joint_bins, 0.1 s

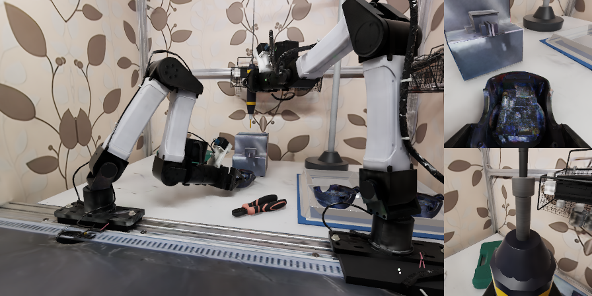R joints 34 98 73 24 -9 0, 436 20 337, 73 68 -2, 68 -73 -1, 31. L joints -44 125 21 88 -12 -2, 312 54 39, 82 -51 -26, -53 -85 0, 76. Camera -508 -114 287, 96 23 -18, 24 -97 0

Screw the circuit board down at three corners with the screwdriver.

127 137 130 135 127 128 47 128 128 128 128 128 128 169
